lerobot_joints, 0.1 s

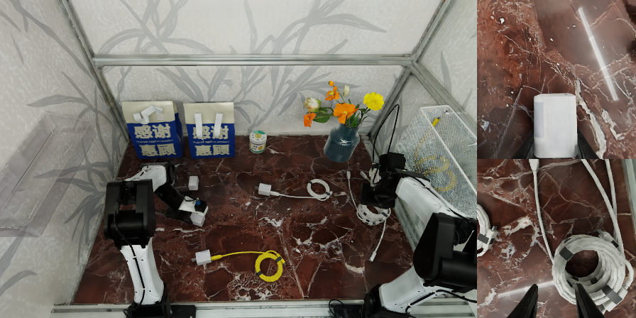R joints -12 93 65 -44 1 2, 346 -379 85, 30 -8 -95, -24 -97 0, 38. L joints 4 115 75 -62 27 114, 315 248 22, -16 -46 -87, -95 31 1, 35. Camera -111 84 875, 63 -1 -77, 0 -100 1
{"right_j1.pos": -11.8, "right_j2.pos": 92.8, "right_j3.pos": 64.9, "right_j4.pos": -43.7, "right_j5.pos": 0.7, "right_j6.pos": 1.9, "right_grip.pos": 40, "left_j1.pos": 4.1, "left_j2.pos": 115.2, "left_j3.pos": 74.9, "left_j4.pos": -61.6, "left_j5.pos": 26.8, "left_j6.pos": 114.4, "left_grip.pos": 37}

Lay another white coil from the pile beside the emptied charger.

{"right_j1.pos": -12.3, "right_j2.pos": 94.9, "right_j3.pos": 61.3, "right_j4.pos": -37.2, "right_j5.pos": 0.3, "right_j6.pos": 1.8, "right_grip.pos": 41, "left_j1.pos": 4.1, "left_j2.pos": 115.2, "left_j3.pos": 74.9, "left_j4.pos": -61.6, "left_j5.pos": 26.8, "left_j6.pos": 114.4, "left_grip.pos": 0}
